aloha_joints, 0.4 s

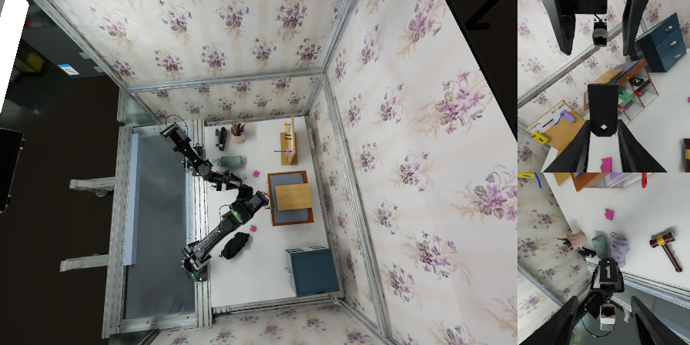R joints 35 113 123 -80 -35 56, 288 21 281, -10 63 -77, -28 -76 -59, 66. L joints -55 82 12 73 -32 37, 267 82 197, 92 -38 6, -28 -77 -57, 34. Camera 352 -168 1279, 3 27 -96, 99 -11 0
[-0.954, 1.423, 0.203, 1.276, -0.561, 0.639, 0.38, 0.605, 1.966, 2.139, -1.398, -0.614, 0.973, 0.74]

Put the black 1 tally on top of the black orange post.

[-0.954, 1.423, 0.203, 1.276, -0.561, 0.639, 0.25, 0.619, 1.976, 2.092, -1.377, -0.628, 0.967, 0.74]
